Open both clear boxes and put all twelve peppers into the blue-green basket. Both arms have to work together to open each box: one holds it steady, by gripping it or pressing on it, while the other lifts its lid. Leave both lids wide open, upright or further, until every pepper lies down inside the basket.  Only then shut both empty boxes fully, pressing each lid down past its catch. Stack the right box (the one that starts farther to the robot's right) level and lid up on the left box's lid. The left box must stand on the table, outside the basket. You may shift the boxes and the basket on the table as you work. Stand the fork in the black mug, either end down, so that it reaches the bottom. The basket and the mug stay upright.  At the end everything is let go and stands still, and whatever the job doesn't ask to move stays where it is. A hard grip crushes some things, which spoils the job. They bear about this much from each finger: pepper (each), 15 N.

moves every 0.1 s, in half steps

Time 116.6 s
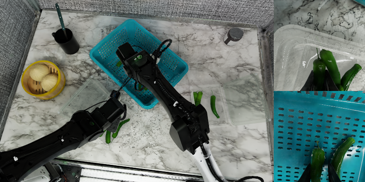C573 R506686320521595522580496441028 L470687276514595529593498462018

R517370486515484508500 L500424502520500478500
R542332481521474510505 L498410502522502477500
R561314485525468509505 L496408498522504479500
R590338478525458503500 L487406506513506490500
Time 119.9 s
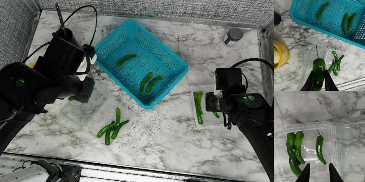C573 R574668290524593528597476495032 L457634294514594532591500460018

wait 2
R498514500496502500495 L527500525506510497500
R498526504492502501495 L556500550513518494500
R502540504486504500495 L592504586521528492500
R504554504482504498495 L619512609525536489500
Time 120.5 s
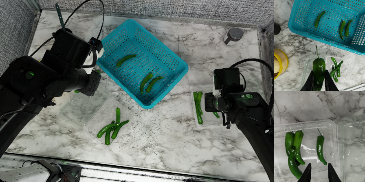C573 R574671289524594524597476496026 L464634302519591537588501453018

R508556503482506498500 L618532622523536489500
R513548507484506500500 L607544627523534491500
R515540508488508499500 L580578620514526496500
R515536510490508499500 L563602614504518502500
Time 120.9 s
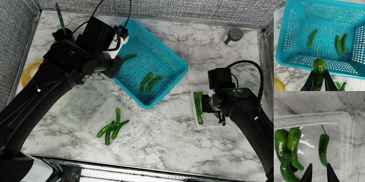C573 R574679288525596514597475498024 L479645320526588539581502441018

R513528513492508499500 L543630598494512505500
R512524517494506501500 L526646586487506508500
R512522515494506501500 L511648563483502510500
R511522513494506501500 L506640550483500510500
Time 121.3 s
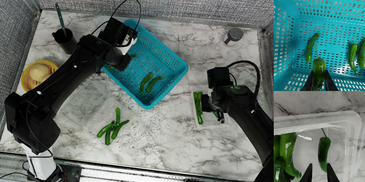C573 R576683288525596510597475498024 L482668333522593531579502439018

R510522513494506501500 L504614532485502508500
R510524513494506501500 L502594520487502506500
R509524511494506501500 L502574514490502503500
R509524511494506501500 L503566510490502503500
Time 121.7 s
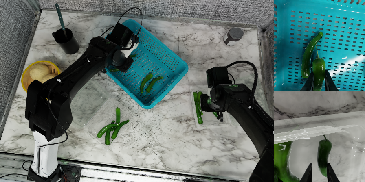C573 R576685288526596507597474498024 L483681336518595525579501439018

R509518509496506500500 L503548506492502503500
R507516509496504500500 L502534502
R505514508496504500495 L500522498496500500512
R505514506496504500495 L500516496496500500512
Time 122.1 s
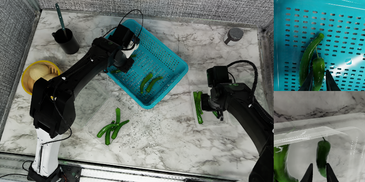C573 R577686289526596507597474497021 L483685337518595524579501439026

R505514506496504500495 L500516496496500500507
R502516504496504500495 L498516496
R502514504 L498516496
R500514502 L498516496
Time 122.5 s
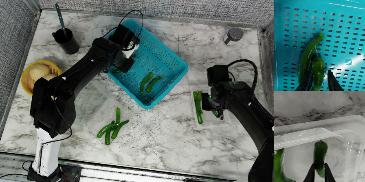C573 R578686289528596505596472497015 L483686336518596523579500439029

R498514500 L498512496
R498512502 L498506498
R498512502
R496512502
R496512502
R498512502
R498512502
R498512502
R498512500
R498512500
R498512500
R498512500498502502505
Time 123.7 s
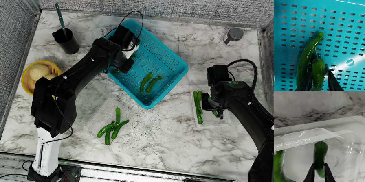C573 R578686289528596505596472496016 L483687336518596522579500439029

R498512500498502502505
R498512500
R500506498
hold
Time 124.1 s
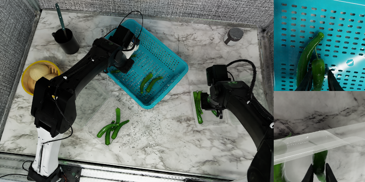C573 R577687290526596505596474496019 L483687336518596522579500439029

hold
R500506498
R502510498496500500500
R502510498496500500495
R502510498496500500495
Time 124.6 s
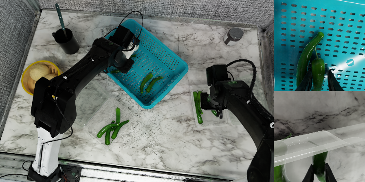C573 R577687290526596505596474496018 L483687336517596522579500439029

R502510498
R502508498
R502508498
R502508498
R502508498
R502508498
R502510498
R502508498
R502508498
R502508498
R502508498
R502508498
R498496498502498500500 L498476498504500498500
R494482499506498499500 L496450498508500495500
R486458500516494500500 L505410475513502492500
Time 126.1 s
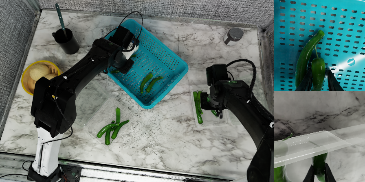C573 R577687290526597504597474496016 L483687336517596522579500439029

R482432500524492501500 L515364456521504490500
R476408501530492501500 L524328429529506487500
R469394508534490502500 L530312412534508484500
R460402500531488505500 L526334386532508484500
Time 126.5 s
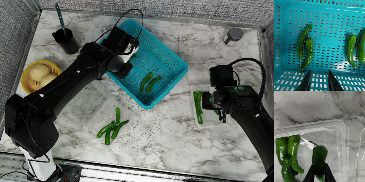C573 R574676291524595519597477495016 L484667323522593529577501436029

R454414489525486507500 L512362376530504485500
R439418491519482512500 L489400366527500487500
R423418498518478514500 L477424362525498487500
R407418514514476519500 L462454359523496487500
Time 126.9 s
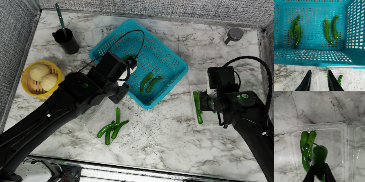C573 R565666291516594529598483502016 L481655298527589535574504433029

R399412529515476523500 L454474362521496486500
R398414538513478523500 L443506370519496488500
R401432535506480521500 L436528376517498488500
R418456523500482518500 L438544392515502490500
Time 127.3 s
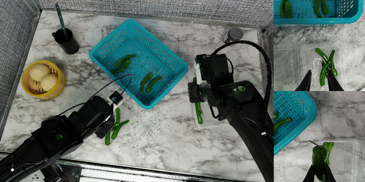C573 R550655299502593536599493512016 L470660272530588538572506431029

R435468515496486515500 L439550406513504490500
R456472507497490510500 L459536436511504491500
R468474506501494508500 L471526457511504491500
R480478498502494504500 L490506485511500491500
